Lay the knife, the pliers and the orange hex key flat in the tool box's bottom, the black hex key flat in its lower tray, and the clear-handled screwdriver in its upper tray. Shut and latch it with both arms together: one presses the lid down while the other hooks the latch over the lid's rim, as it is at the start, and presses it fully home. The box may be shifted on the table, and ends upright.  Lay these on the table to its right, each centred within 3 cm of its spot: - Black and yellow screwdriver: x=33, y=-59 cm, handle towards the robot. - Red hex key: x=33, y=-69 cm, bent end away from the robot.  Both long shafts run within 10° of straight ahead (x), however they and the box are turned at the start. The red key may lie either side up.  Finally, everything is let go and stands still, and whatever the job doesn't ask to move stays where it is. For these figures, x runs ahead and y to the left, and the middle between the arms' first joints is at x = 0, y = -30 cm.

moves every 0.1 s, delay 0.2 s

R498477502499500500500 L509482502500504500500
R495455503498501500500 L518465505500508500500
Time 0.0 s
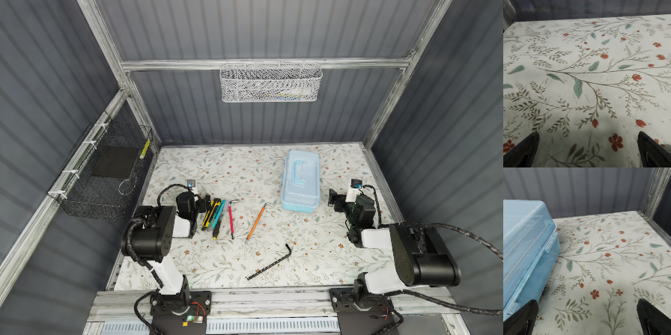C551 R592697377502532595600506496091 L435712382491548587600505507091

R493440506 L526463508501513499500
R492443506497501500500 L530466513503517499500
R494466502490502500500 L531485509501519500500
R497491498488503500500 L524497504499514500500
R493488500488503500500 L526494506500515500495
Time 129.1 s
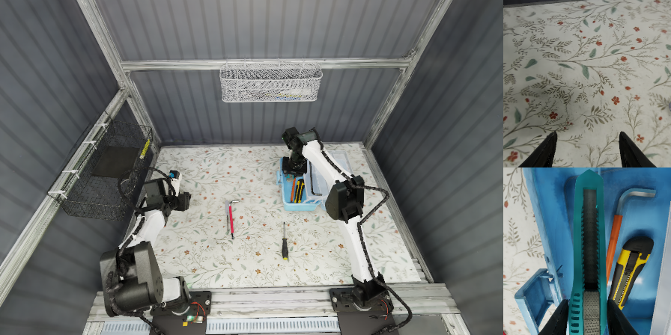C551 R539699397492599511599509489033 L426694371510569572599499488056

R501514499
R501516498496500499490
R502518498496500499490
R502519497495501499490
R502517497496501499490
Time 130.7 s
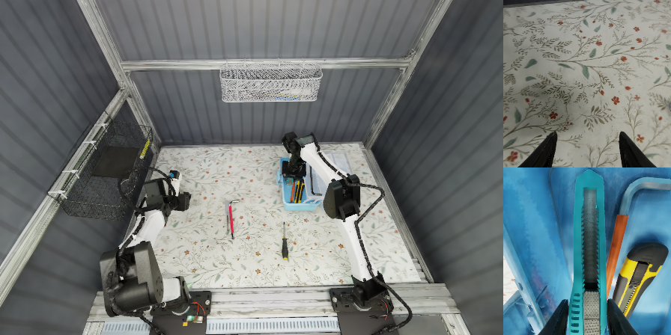C551 R540707397492600506599509488033 L426694371510569572599499488056

hold
hold
hold
hold
hold
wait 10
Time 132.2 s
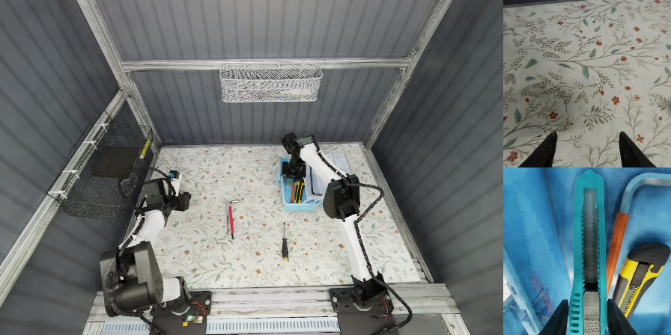C551 R540708397492600505599508488033 L426694371510569572599499488056

hold
R500499500500500500514
R500499500500500500510
R500500500500500500509
hold
R501502499
R501502499
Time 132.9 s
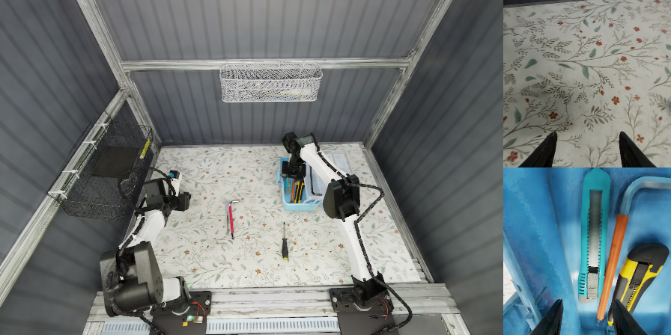C551 R540707397492600505599508488043 L426694371510569572599499488056

R501502499
R500501499
R499485499503500501500
R498468499506500501500
R499451498510499501500
R500433498514498501500
R497421484515497500492
R493420469514497499492
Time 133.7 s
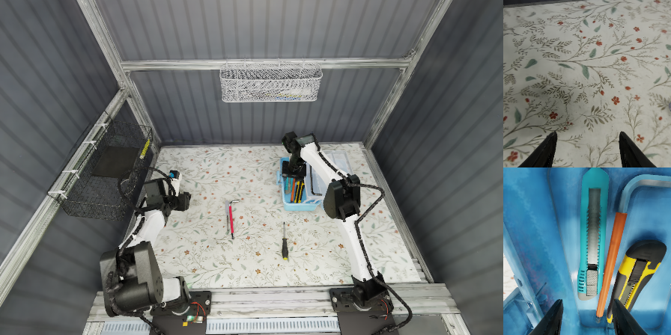C551 R540705397492599507599509488043 L426694371510569572599499488056

R486437460511497498492
R482453460509498498495
R481466465508499498500
R489477480507501498500
R486479483508502499500
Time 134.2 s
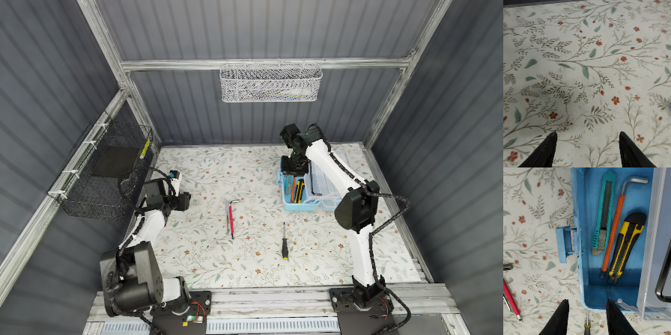C551 R535682384491598517599510496032 L426694371510569572599499488056

R481479481510502499500
R474478474510502500500
R478477482510501501500
R478477485511502502500
R478481485511503501500
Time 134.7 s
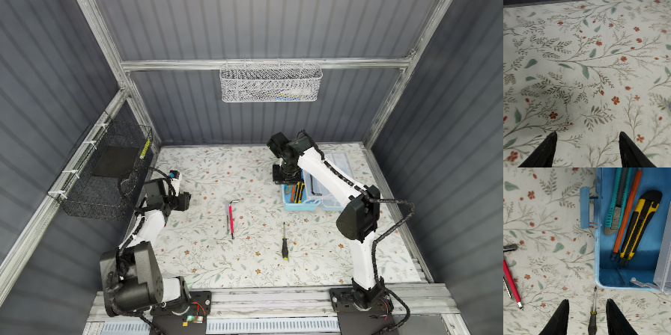C551 R524680372494598520600506502032 L426694371510569572599499488056

R474483480512503500500
R478482484511502501500
R476481484511502502500
R477481486511503502500
R473481482512503502500
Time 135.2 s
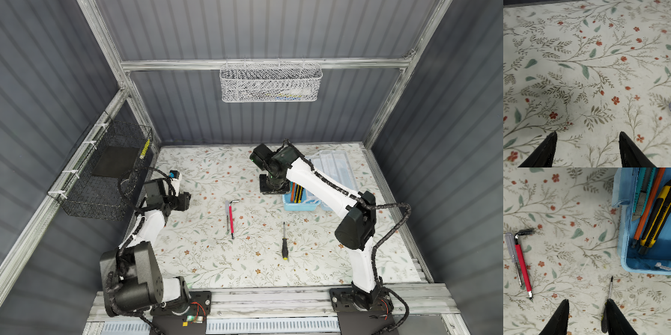C551 R515680364495597524600504505032 L426694371510569572599499488056

R478482487511503502500
R475483486511503503500
R474484488511503503500
R469484485512503502500
R474487489510503502500
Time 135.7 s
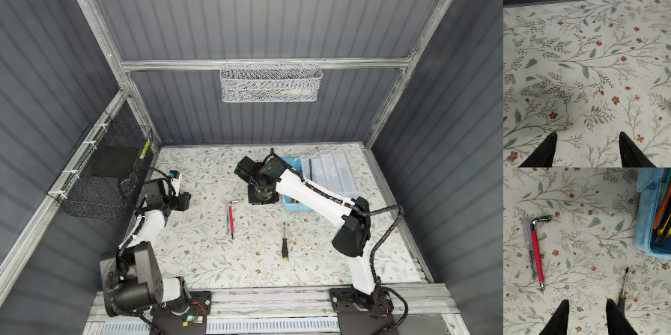C551 R505678354496595531600502507032 L426694371510569572599499488056

R474497488509503500500
R476504489508503499500
R470506487509503499500
R476502491508503500500
R476506492508503501500
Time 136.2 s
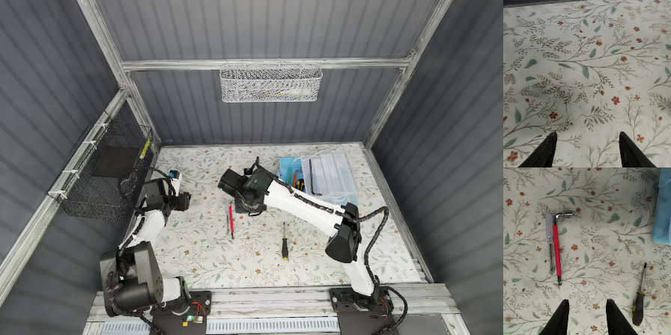C551 R494678347494593536600502510032 L426694371510569572599499488056

R477510496508503501500
R471516496509503501500
R475511498508502502500
R475515500508502502500
R476517504508503503500
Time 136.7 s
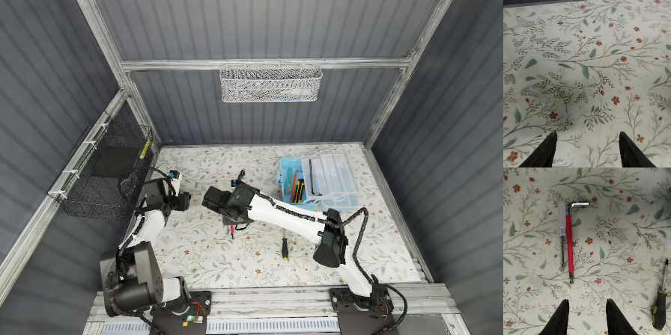C551 R483687340497592539599498512032 L426694371510569572599499488056

R474522506509503503500
R477518505508502503500
R479515504508502504500
R482509506508502504500
R485509507507503504500
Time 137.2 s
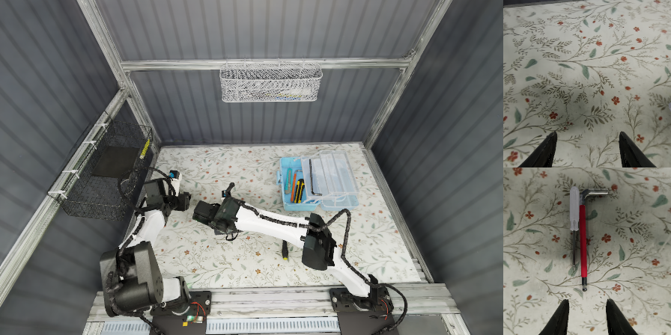C551 R477697339497591541599497513032 L426694371510569572599499488056

R487512506506503502500
R489511506506503502500
R489507505506502502500
R489502505506502503500
R490501505506502503500
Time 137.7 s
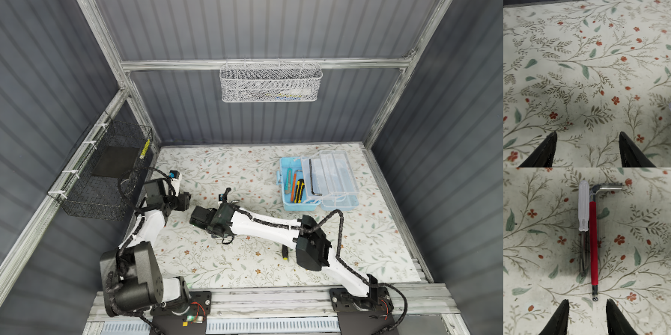C551 R473703340497590543599498513032 L426694371510569572599499488056

R490501505506502503500
R490502505506502503500
R492500504506502502500
R493498504506502502500
R494496504505502502500
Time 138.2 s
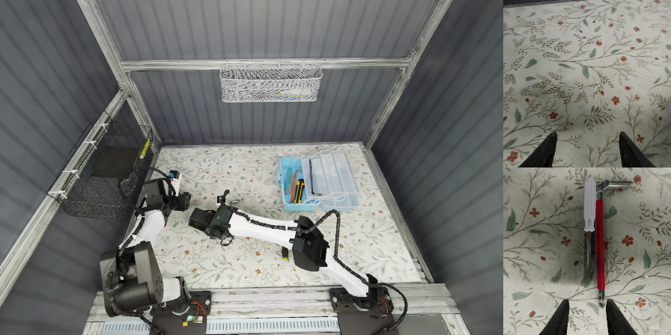C551 R471706340496590544599498513032 L426694371510569572599499488056

R495494504505502502500
R495494505505502502500
R495494505505503502500
R495494504505502502500
R497496502503502502500
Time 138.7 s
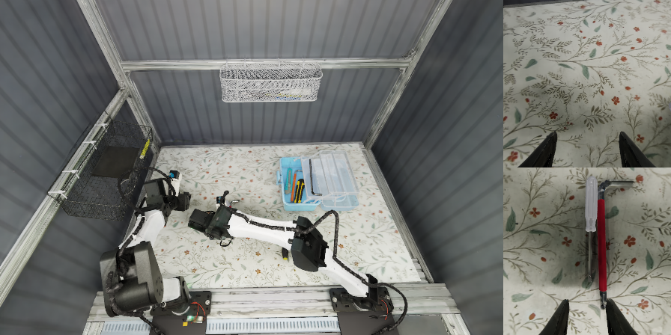C551 R470706341496589545599499512032 L426694371510569572599499488056

R499498501
hold
hold
hold
hold
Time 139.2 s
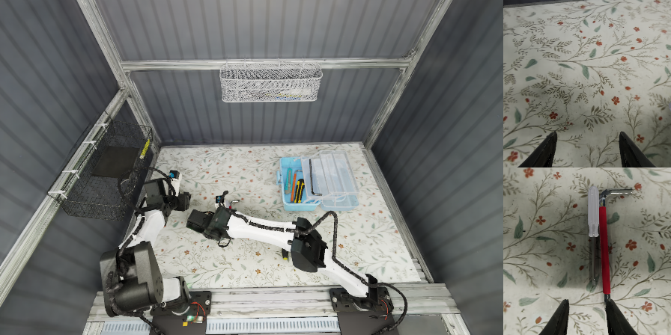C551 R469705341495588548599500511032 L426694371510569572599499488056

R499510496
R498520492
R498527491
R497529492
R496527496
R497529499
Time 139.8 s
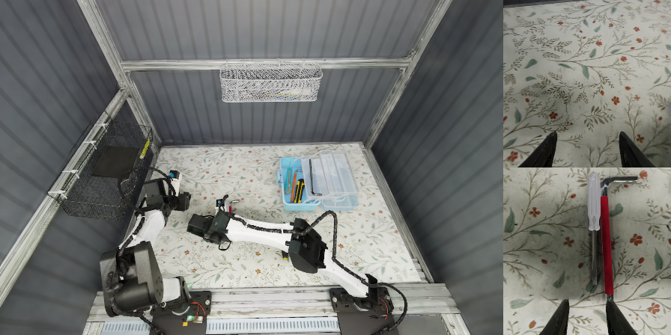C551 R469711339495588548599499511032 L426694371510569572599499488056

R499523500
R500516500
R504508502
R509505503
R509504511
